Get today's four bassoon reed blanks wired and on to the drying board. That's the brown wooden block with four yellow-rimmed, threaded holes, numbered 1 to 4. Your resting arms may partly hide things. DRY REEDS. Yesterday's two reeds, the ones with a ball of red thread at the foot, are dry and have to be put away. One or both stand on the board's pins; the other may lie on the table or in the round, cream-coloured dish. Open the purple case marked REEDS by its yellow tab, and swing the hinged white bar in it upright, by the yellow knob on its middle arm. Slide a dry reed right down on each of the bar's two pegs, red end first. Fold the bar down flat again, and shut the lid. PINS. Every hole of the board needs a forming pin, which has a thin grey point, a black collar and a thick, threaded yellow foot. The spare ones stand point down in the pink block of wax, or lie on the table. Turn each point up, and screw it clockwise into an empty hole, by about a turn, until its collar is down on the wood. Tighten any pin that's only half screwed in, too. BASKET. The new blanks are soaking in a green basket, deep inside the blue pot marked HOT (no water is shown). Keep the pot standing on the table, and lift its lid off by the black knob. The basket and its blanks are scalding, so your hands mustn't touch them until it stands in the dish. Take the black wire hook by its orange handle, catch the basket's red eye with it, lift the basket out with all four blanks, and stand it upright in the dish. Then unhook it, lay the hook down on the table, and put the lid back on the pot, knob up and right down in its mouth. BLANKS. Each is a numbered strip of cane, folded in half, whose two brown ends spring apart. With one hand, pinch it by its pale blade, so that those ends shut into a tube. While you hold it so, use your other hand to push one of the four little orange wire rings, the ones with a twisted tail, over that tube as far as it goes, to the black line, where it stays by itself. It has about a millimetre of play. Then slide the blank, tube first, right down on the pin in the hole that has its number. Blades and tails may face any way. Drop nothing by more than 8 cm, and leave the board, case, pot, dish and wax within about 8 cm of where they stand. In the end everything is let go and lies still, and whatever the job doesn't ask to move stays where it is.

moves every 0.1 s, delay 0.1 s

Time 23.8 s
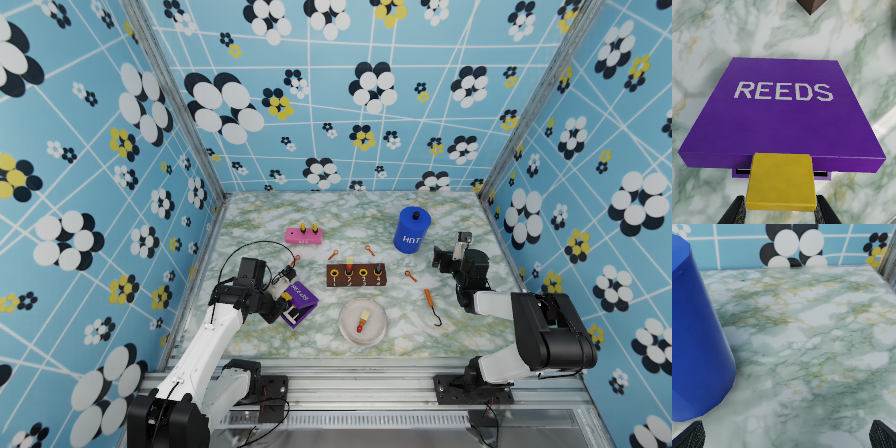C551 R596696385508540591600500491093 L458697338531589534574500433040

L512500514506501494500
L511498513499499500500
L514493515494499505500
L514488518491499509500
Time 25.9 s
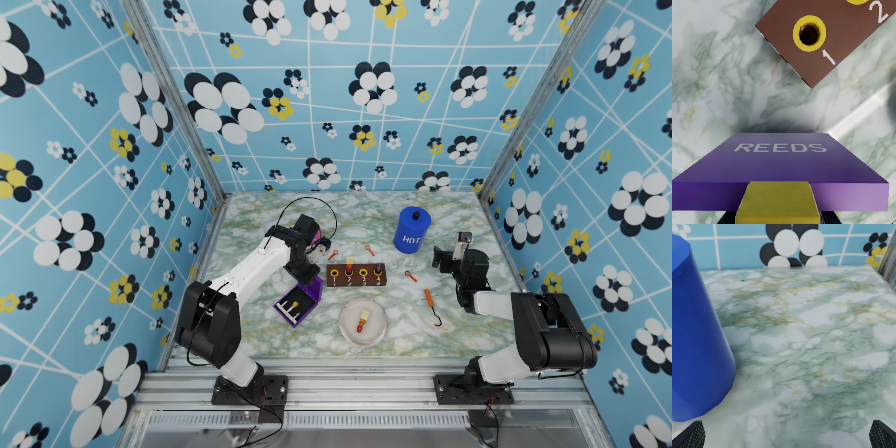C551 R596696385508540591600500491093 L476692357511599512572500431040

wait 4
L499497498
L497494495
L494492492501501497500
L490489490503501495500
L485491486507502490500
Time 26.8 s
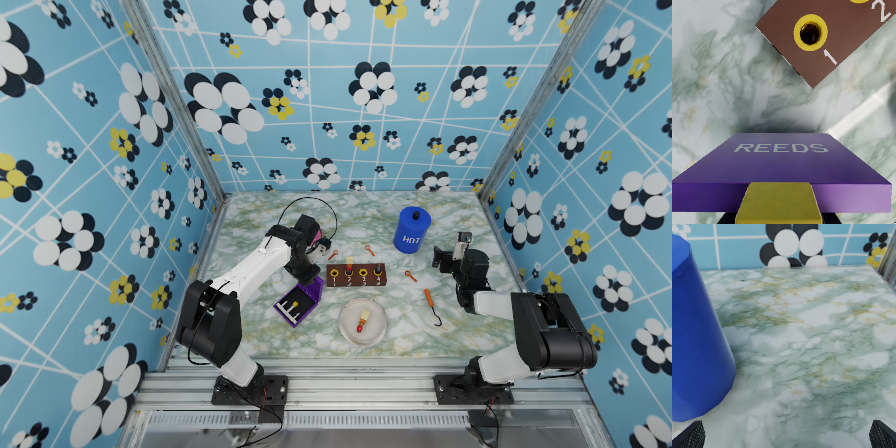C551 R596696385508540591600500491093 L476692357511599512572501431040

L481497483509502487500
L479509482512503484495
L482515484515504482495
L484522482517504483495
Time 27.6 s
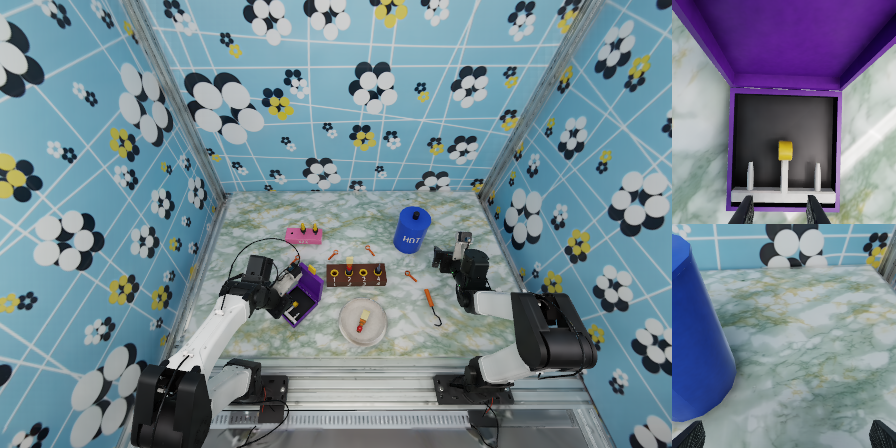C551 R596696385508540591600500491093 L460703342532589533574498433030

L498514491509503494500
L501506497506503496500
L503502499505503496500
L503500500504503497500
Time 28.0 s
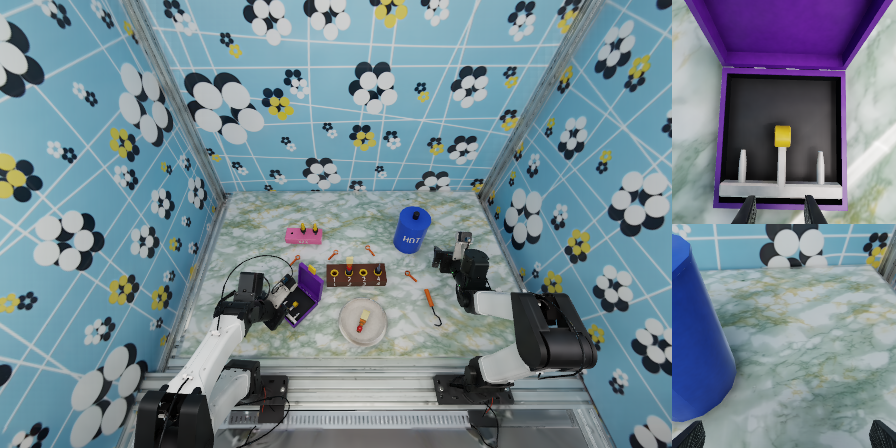C551 R596696385508540591600500491093 L458707339536585538574499433028

L503501499503502497500
L503502498502502497500
L503502497502502497500
L502502498501502498500
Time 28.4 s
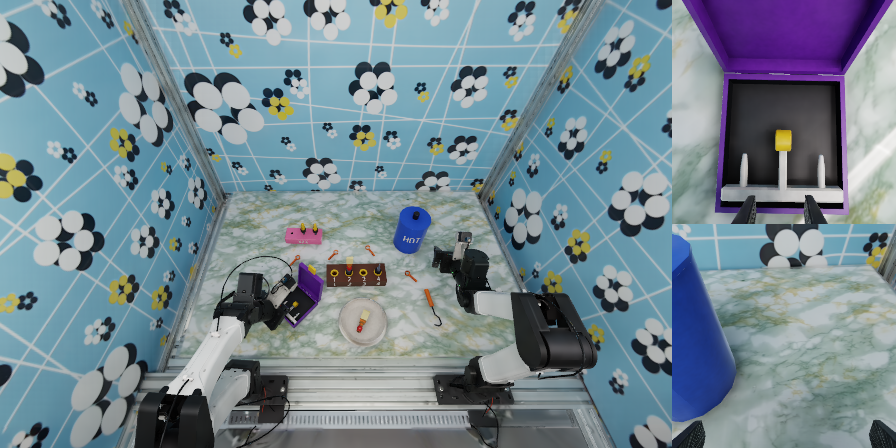C551 R596696385508540591600500491093 L459707339537584540573499432028

hold
hold
hold
hold
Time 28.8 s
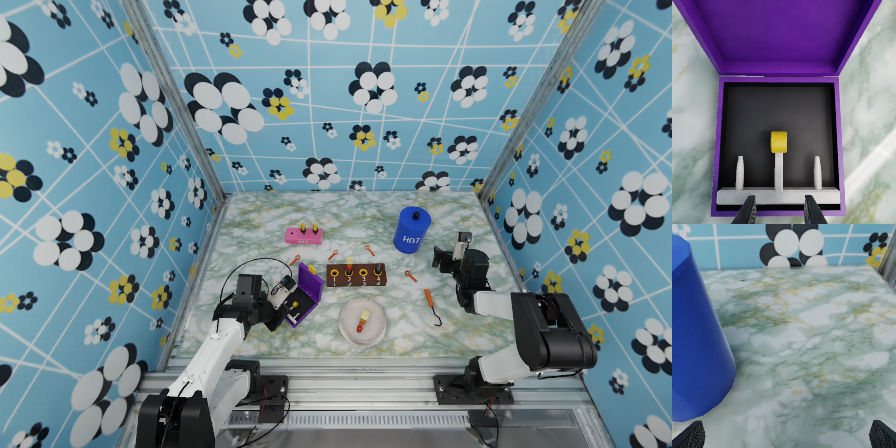C551 R596696385508540591600500491093 L459707339539583540572499431028

L499501499
L499502499
L499501499
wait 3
L501501503501499500500
L502501507502499500500
L505504512503498500500
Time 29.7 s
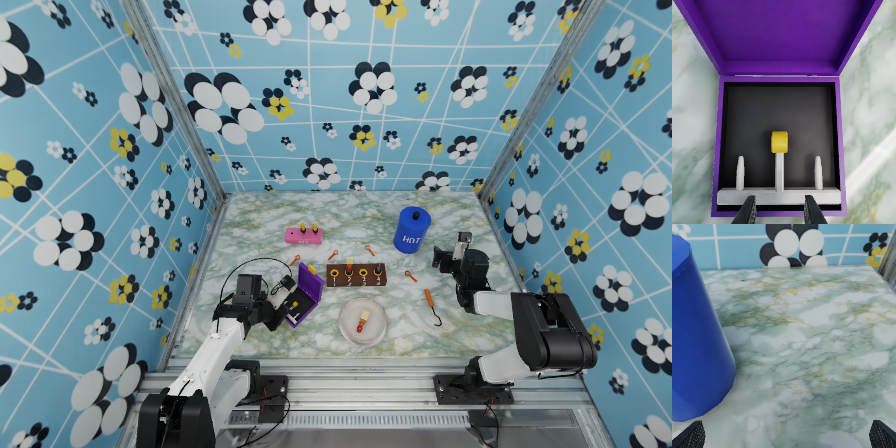C551 R596696385508540591600500491093 L459707339539583540572499431028

L507505516504498500500
L509508518504498500500
L508509519504498501500
L508510518504497501500
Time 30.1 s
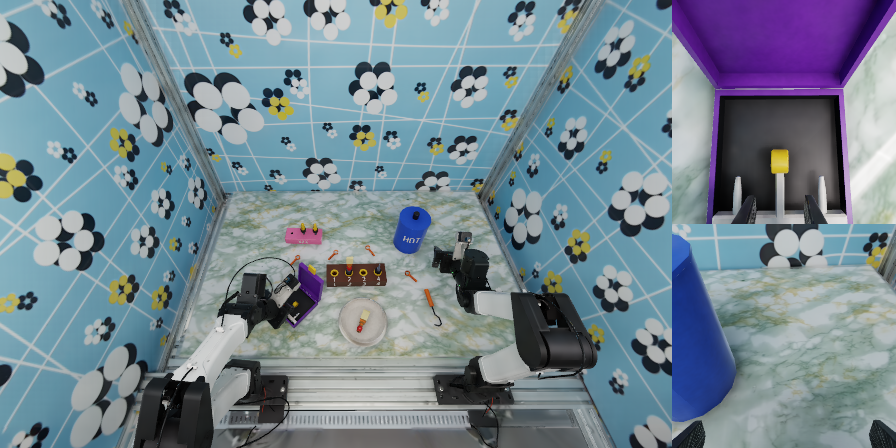C551 R596696385508540591600500491093 L462710342540582540572499430028

L507509517504497501500
L506508515504497501500
L505509512503498501500
L503507508502498501500
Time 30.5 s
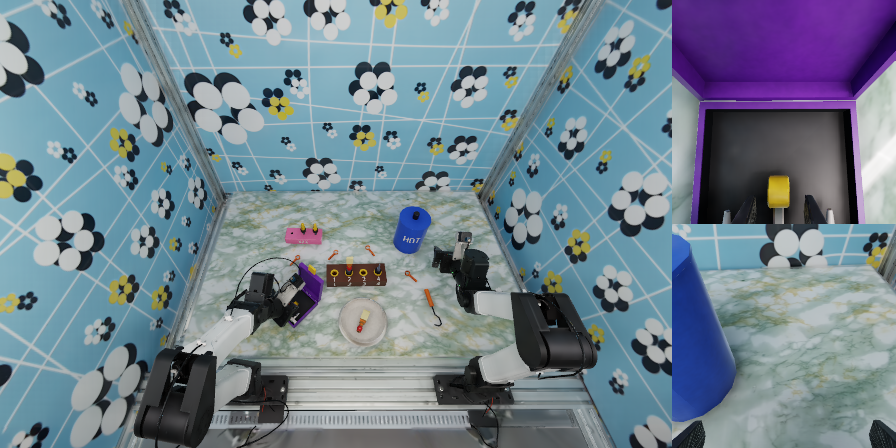C551 R596696385508540591600500491093 L464715344540582540572499430028

L502505506
L501501505
L500500504
L500500504
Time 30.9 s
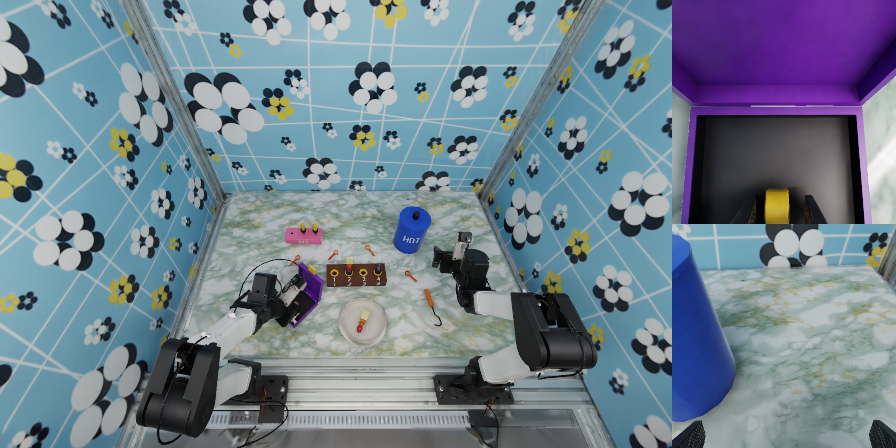C551 R596696385508540591600500491093 L465717345540582540572499430028

L499500503
L499500503
L499500502
L500500502500499501495
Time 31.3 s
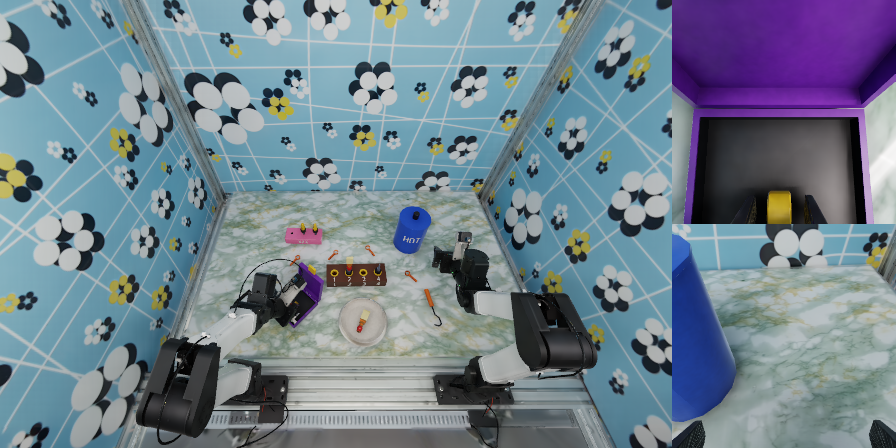C551 R596696385508540591600500491093 L465716345540582541572499431028

L500500501500499501495
L500500501500499501495
L500499501500500500495
L500499501500500500495
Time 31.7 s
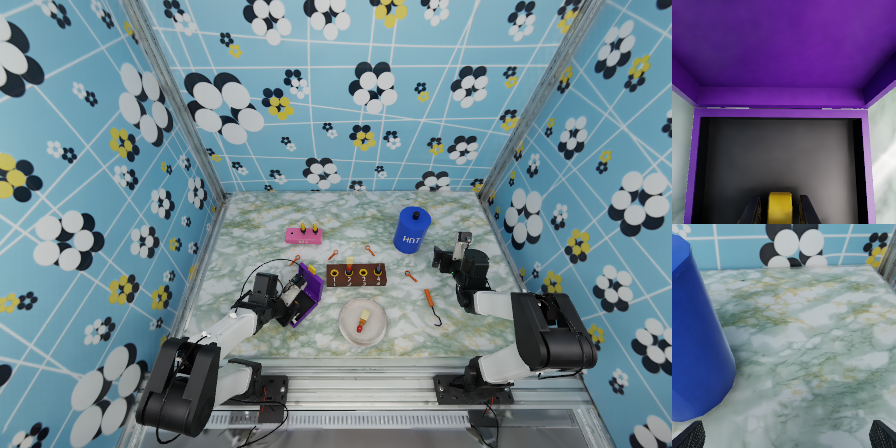C551 R596696385508540591600500491093 L465717345539582541573500432021

L500499501500500500495
L500499501500500500495
L500499501500500500495
L500499501500500500495
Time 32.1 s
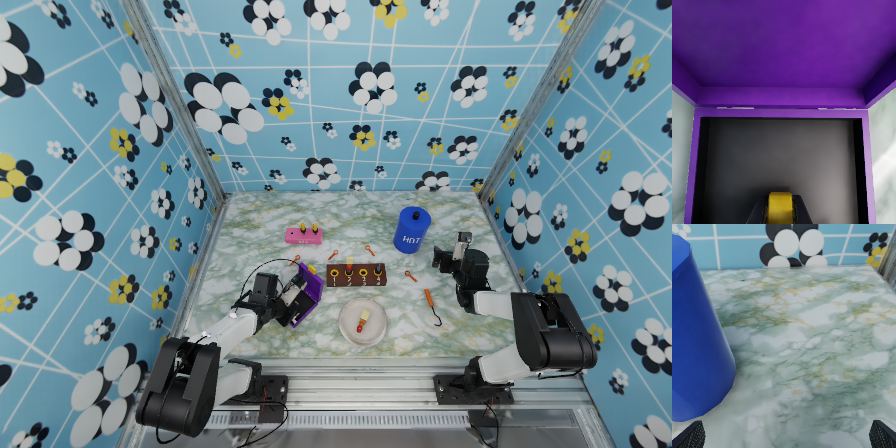C551 R596696385508540591600500491093 L465717345538583541573500432014

hold
hold
hold
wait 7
L500499499499500500500
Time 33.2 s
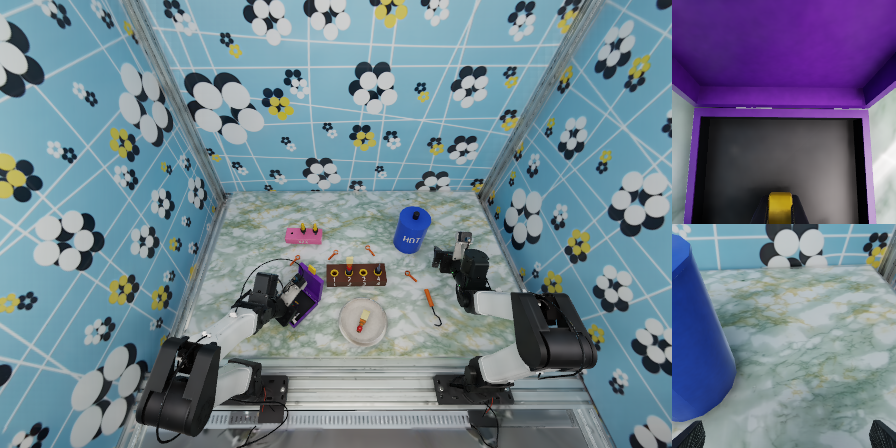C551 R596696385508540591600500491093 L465717345538583541573500432012

L499498496498501500500
L498494493
L497491490497501500500
L495487486497502500500
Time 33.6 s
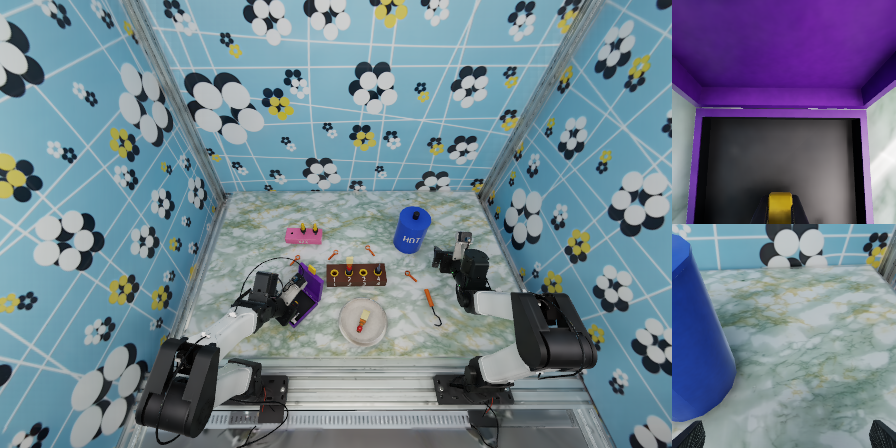C551 R596696385508540591600500491093 L465716345538583540573500431012

L493486483496502500500
L491487481497502499500
L490489480497503499500
L490492480499503498500
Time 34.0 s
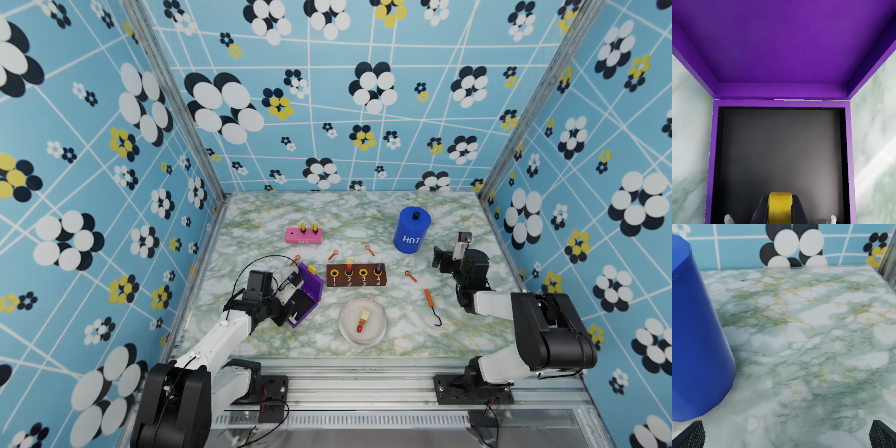C551 R596696385508540591600500491093 L463710343539583541573500431012

L491495481501503497500
L492497484504503495500
L495499487507503492500
L497501491507502492500
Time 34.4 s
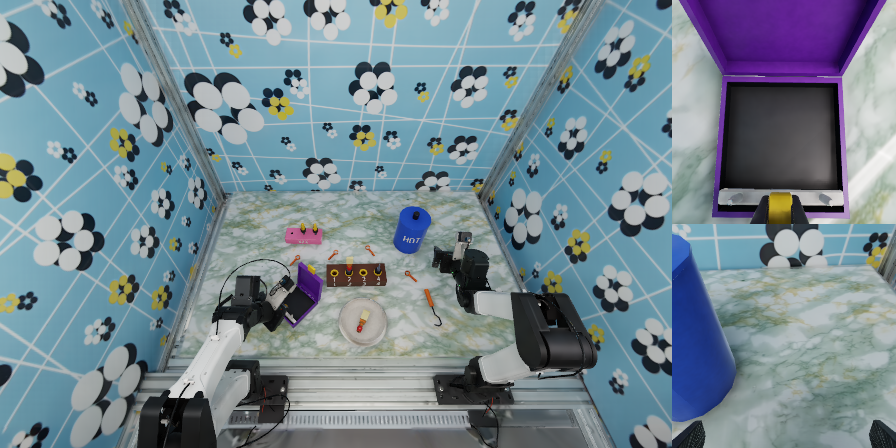C551 R596696385508540591600500491093 L458707339540581543573500432012

L498503493506502493500
L501503495504502495500
L503503496503502496500
L504503496502502497500
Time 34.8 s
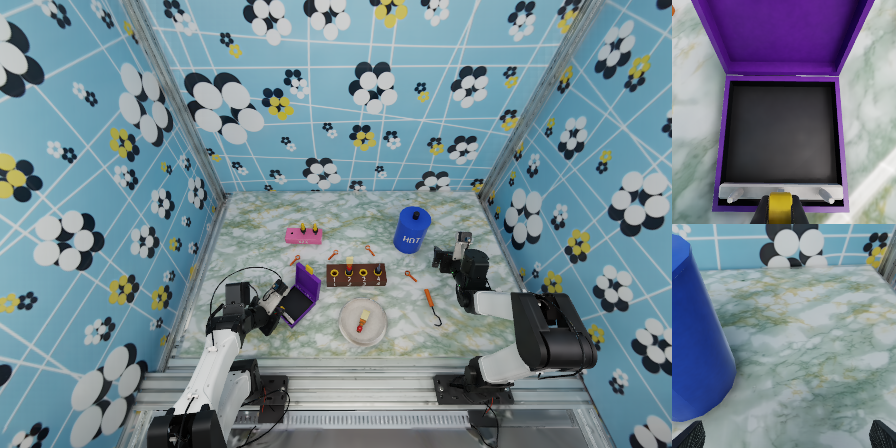C551 R596696385508540591600500491093 L456707338543577547574500433012

L504503497501502498500
L504503497501502498500
L504503497501502498500
L504503497501502498500
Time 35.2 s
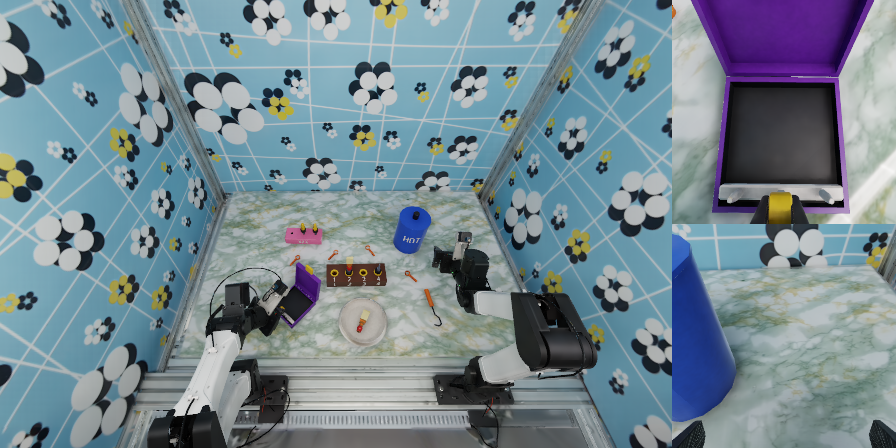C551 R596696385508540591600500491093 L456707338544576548574500433012

L504503496
L503503496
L502501497
L501501498
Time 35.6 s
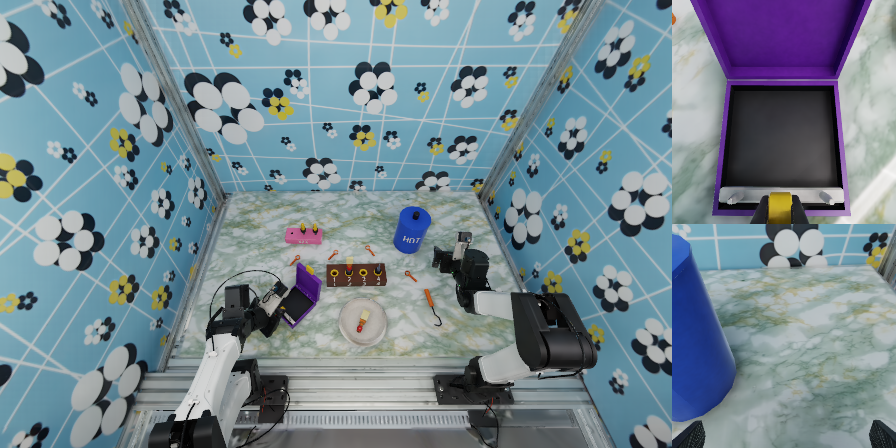C551 R596696385508540591600500491093 L457707337545574550573501432012

L501501498
L501501498
hold
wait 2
L500501498499500500516
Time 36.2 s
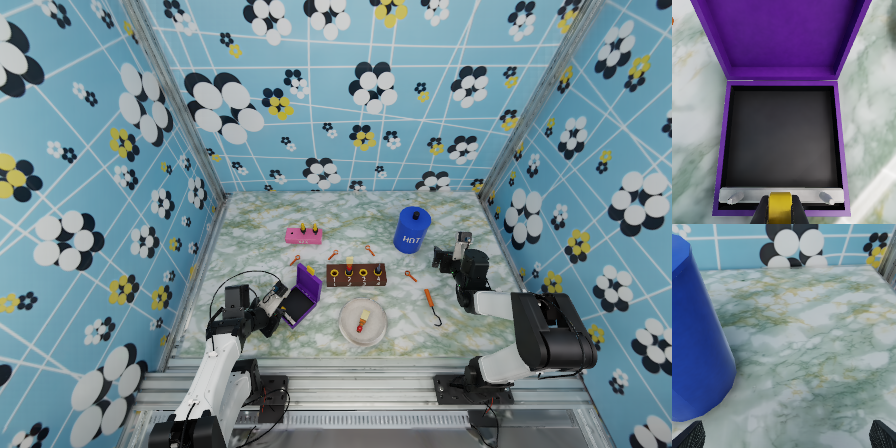C551 R596696385508540591600500491093 L457707337545574549573501431012

L500502498498501500516
L500501495497500500509
L498500493497500500500
L495494489497500500500
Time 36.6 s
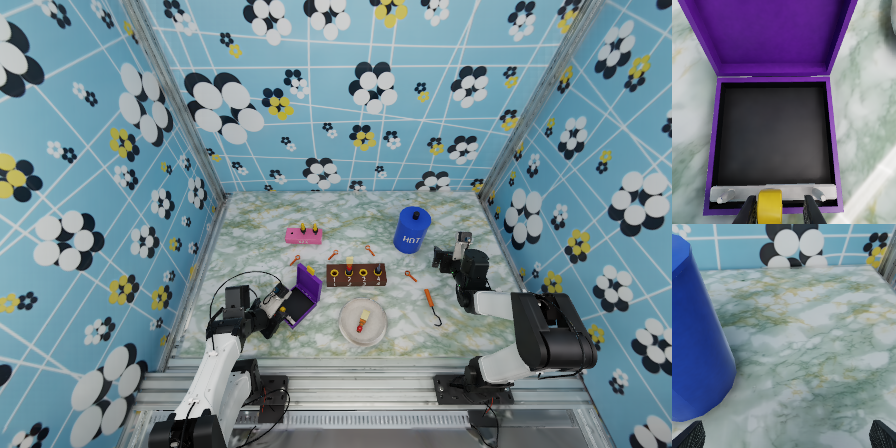C551 R596696385508540591600500491093 L458708336547575547571499430027

L492488486497500500500
L491477487494502501500
L491468490493503502500
L496460501490507505500
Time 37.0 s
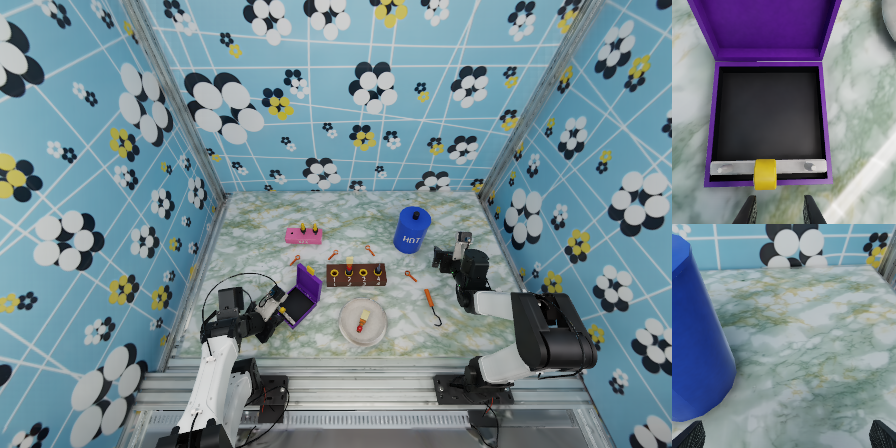C551 R596696385508540591600500491093 L455704332546577544571497430027

L500459507488509507500
L507459518486512510500
L511461525487513512500
L517464533489514514500
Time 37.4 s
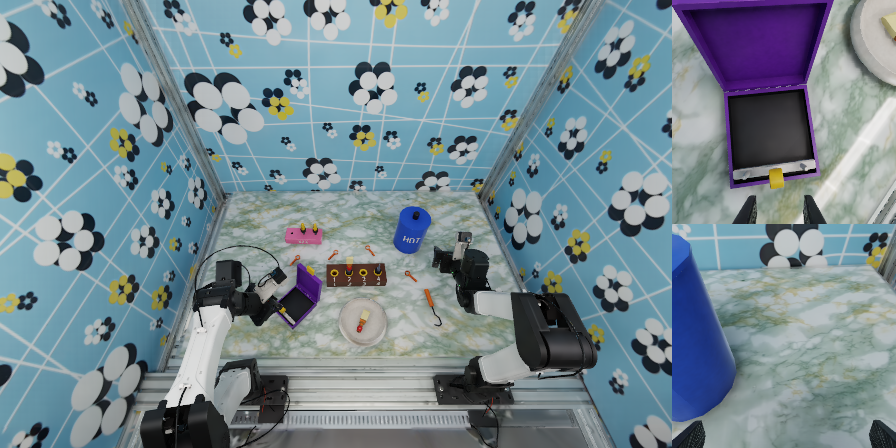C551 R596696385508540591600500491093 L457690337548582530562493422027

L520467537491513514500
L527472539494513514500
L532476540495513514500
L540484538496512515500
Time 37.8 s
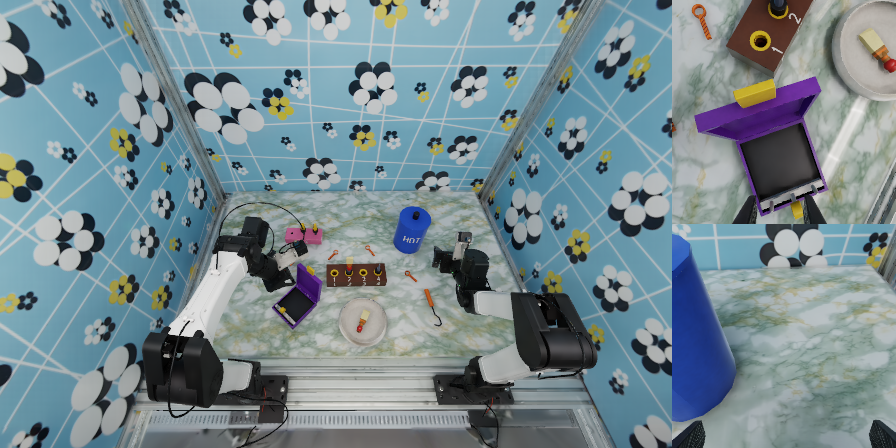C551 R596696385508540591600500491093 L468679351544589514544492411027

L544489538497512516500
L550497533499512516500
L553502531500511516500
L552508524501510515500
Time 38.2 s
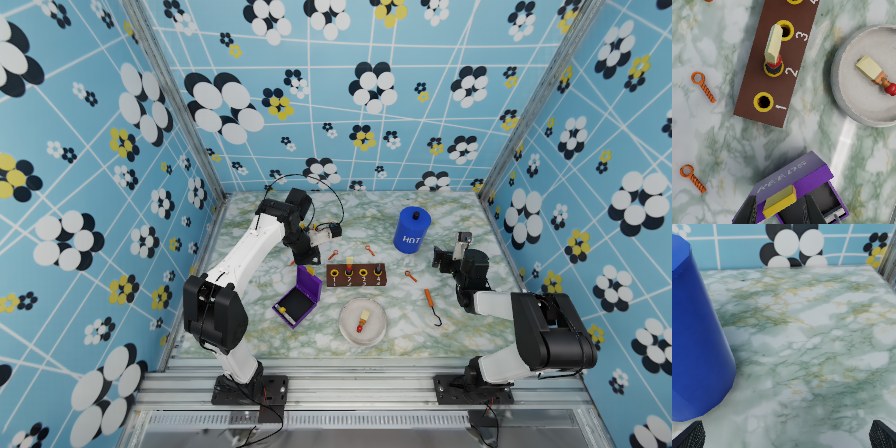C551 R596696385508540591600500491093 L488675364536593505526495404027

L549511520501509514500
L535511514502505511500
L524509511502502509500
L508505506502499507500
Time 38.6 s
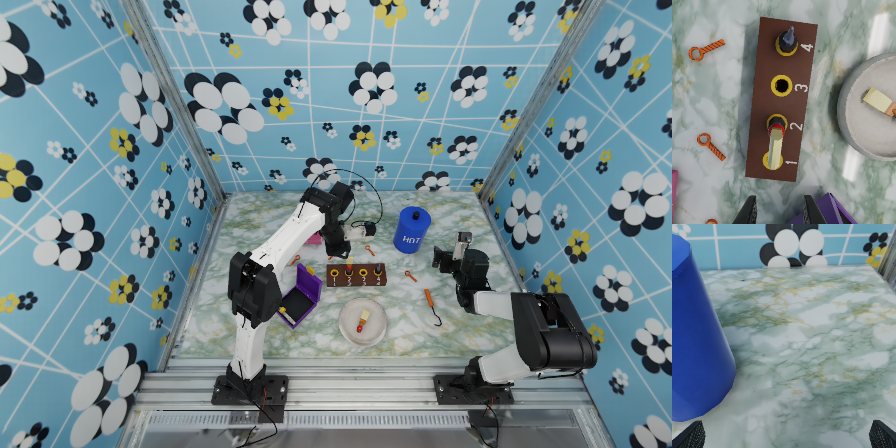C551 R596696385508540591600500491093 L507679370529596501512498401027

L500501506502497506500
L496500505502497505500
L496500506502496504500
L497501506502497504500
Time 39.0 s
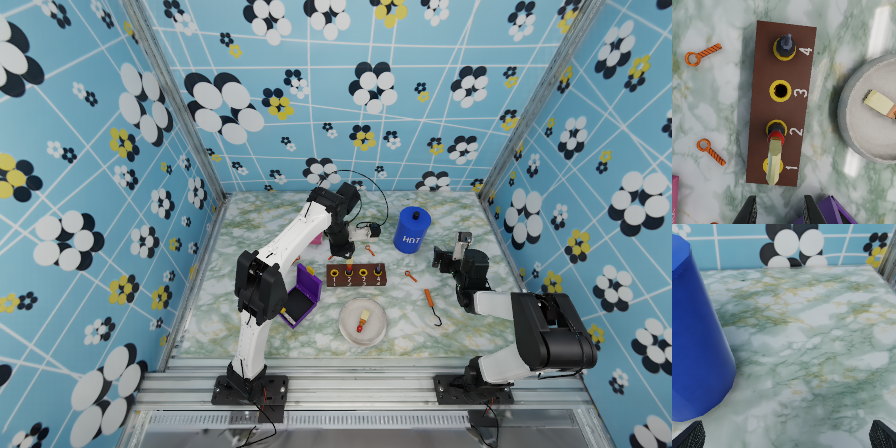C551 R596696385508540591600500491093 L508679370526596501510498401027

L498501506502497504500
L498501505502497503500
L499502503501498502500
hold
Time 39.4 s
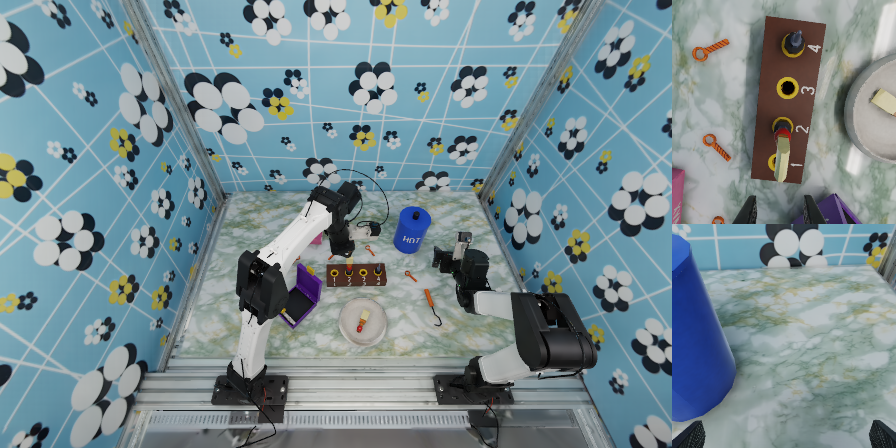C551 R596696385508540591600500491093 L508679371524597503513500401027

hold
hold
hold
hold
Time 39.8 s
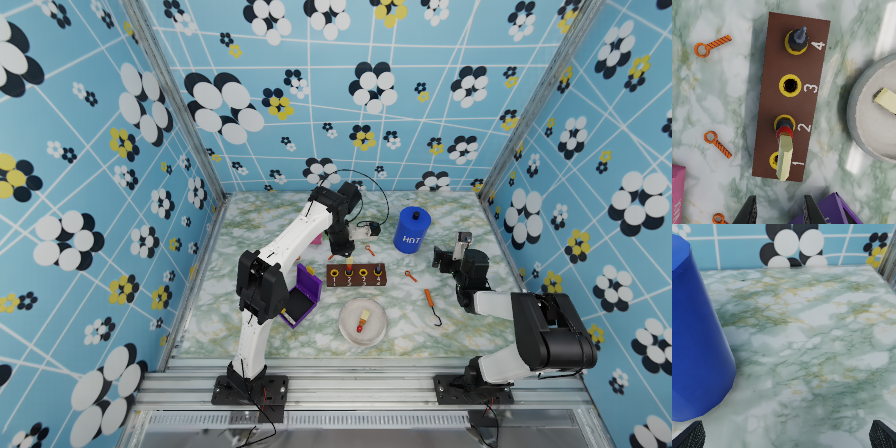C551 R596696385508540591600500491093 L507679371523597504514501401027

hold
L502502499500503499500
L502504500500506499500
L503510500500510499500
L505515500500513499500
L506519501499511499500
L507521501499509498500
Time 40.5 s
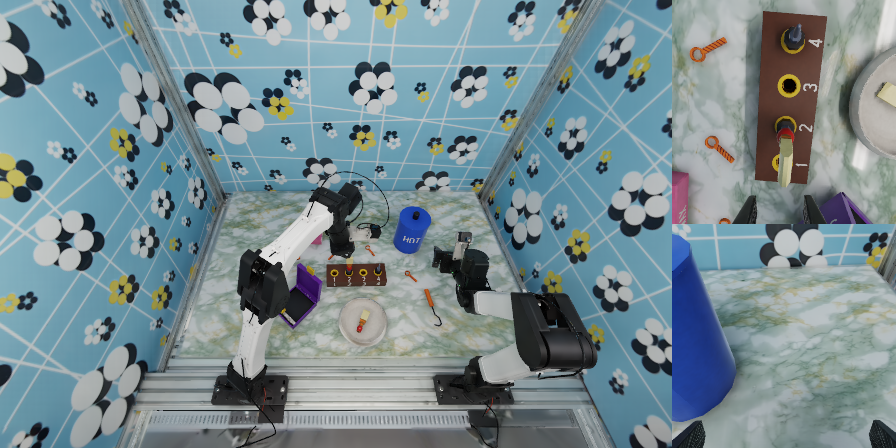C551 R596696385508540591600500491093 L508681372522597503507501400027

L507521500499506498500
L507520499499504498500
L508517499499503498500
L507516498499502498500
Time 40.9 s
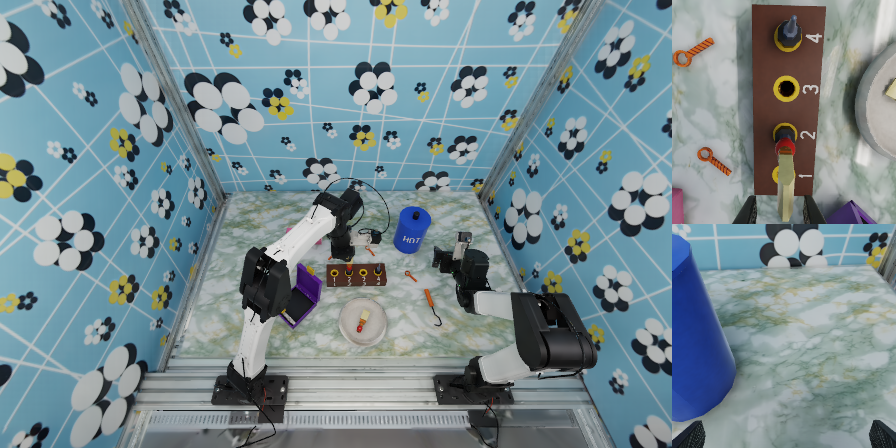C551 R596696385508540591600500491093 L509687372522598501503500400027

L505513497499502498500
L503510496
L503505497
L503502498
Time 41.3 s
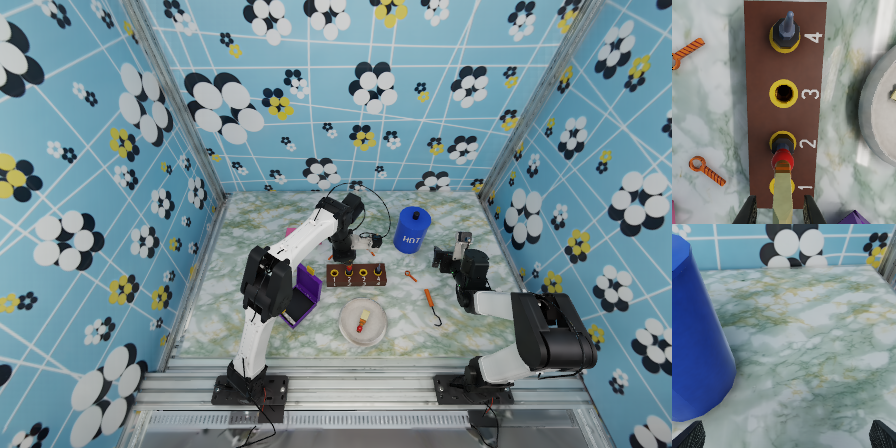C551 R596696385508540591600500491093 L509691371521598500502500400027

L503500498
L503499497
L502499497
L502499497
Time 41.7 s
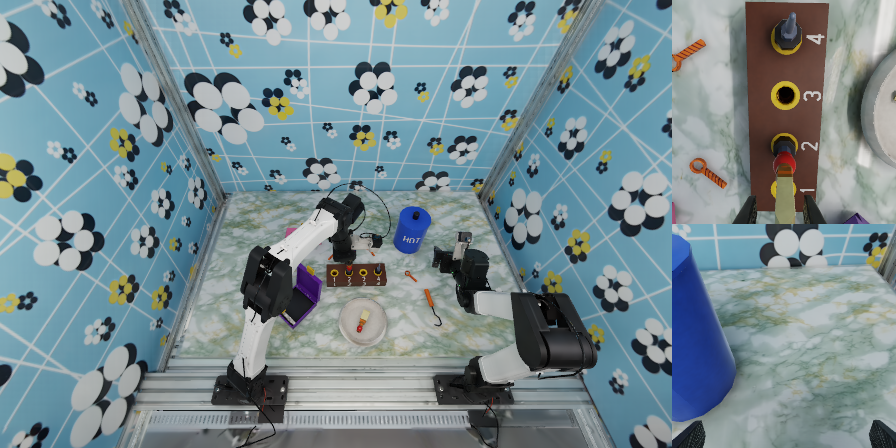C551 R596696385508540591600500491093 L510692372522598501502500400027

L502499497499501498472
L501498498499501499472
L501497499500501499490
L500497499500501499492
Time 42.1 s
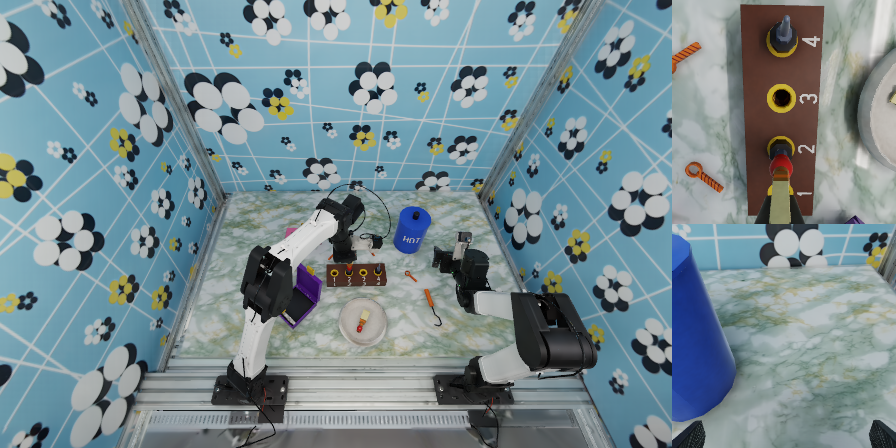C551 R596696385508540591600500491093 L510692371523597499501499400008

L500498500500500499492
L500498499500500500492
L500498499
L500498500
L500498500
L500498501
L501498501
L501498501
L501498500
L501498500
L501498501
L501498501
L501498501
hold
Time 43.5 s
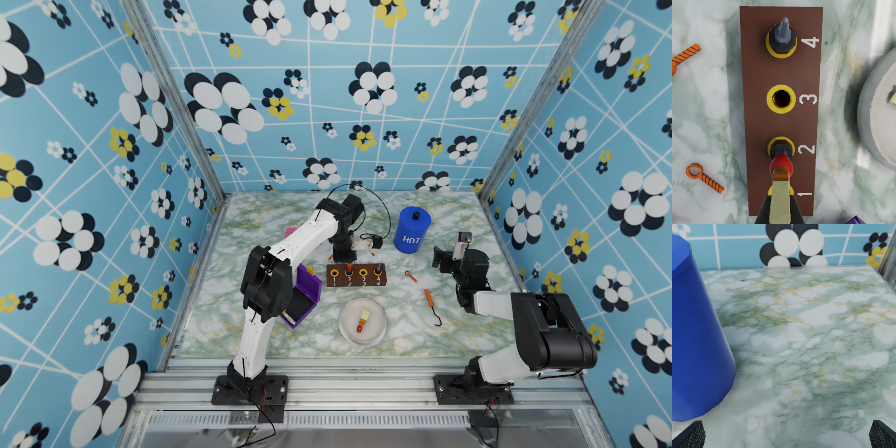C551 R596696385508540591600500491093 L510692371523597499501499400008

hold
hold
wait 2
R499507498494500500500 L499498498
R497514496488499500500 L497495496498500501492
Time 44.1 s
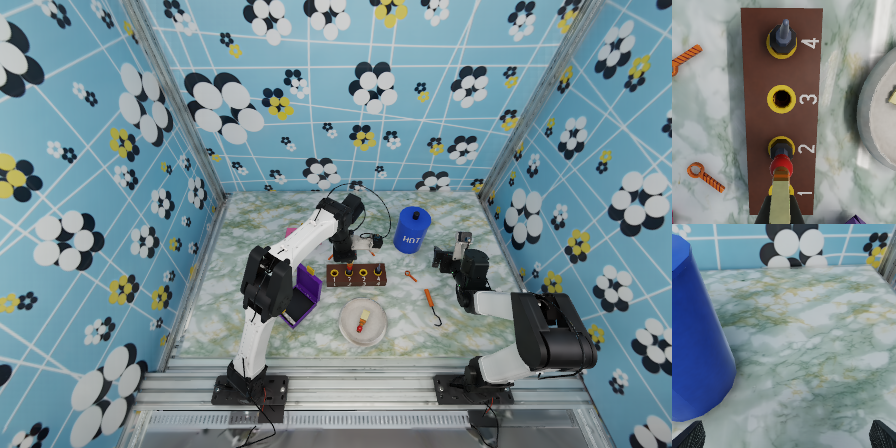C551 R596696385508540591600500491093 L510692371523597500501499400008

R494514496481498501500 L496487495
R490508496478497501500 L495480493497500502492
R486496495476496501500 L495475493497501502492
R483490490474495501500 L495472493497501502492
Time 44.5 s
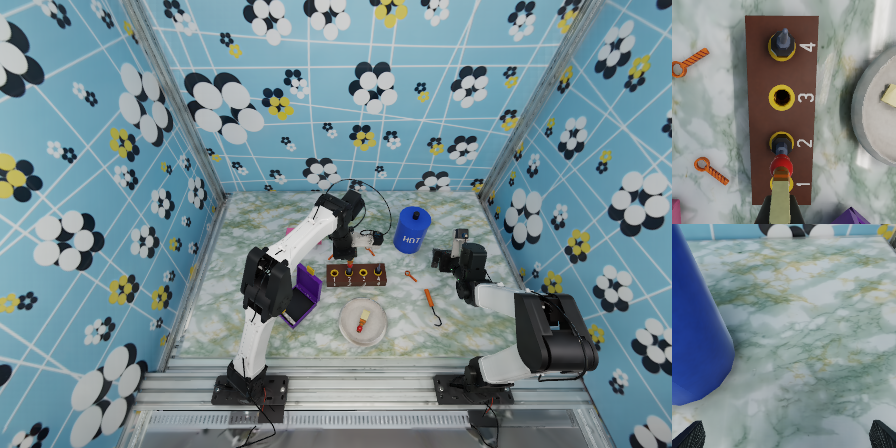C551 R595698385507553584600499492093 L510686371524597500501500400008

R485486488476495501500 L490473488496505500492
R486484486478496501500 L483477482496508500492
R489486487485497501500 L467481470495513499492
R490486491491497501500 L454475463498516496492
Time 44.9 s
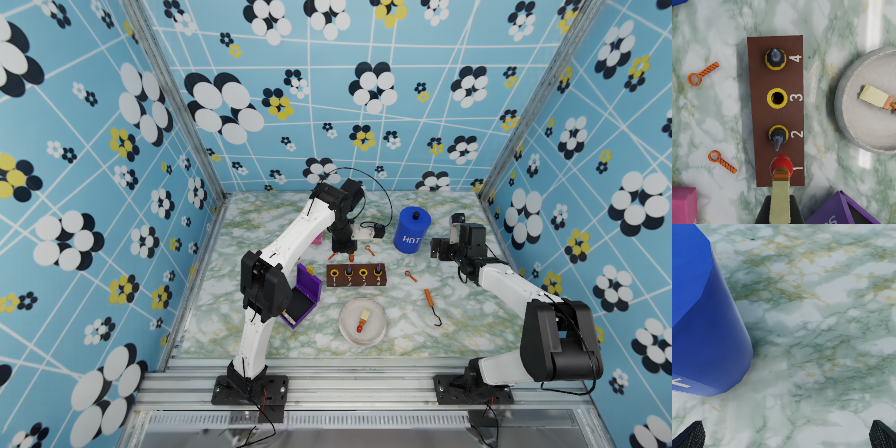C551 R591690387504566575600499496093 L510676369527596499495500400008

R493491492494498501500 L439476456501517496492
R495494495497498501500 L435481453503519496492
R495494497 L436501453503520499492
R496494498 L438517455503520502492
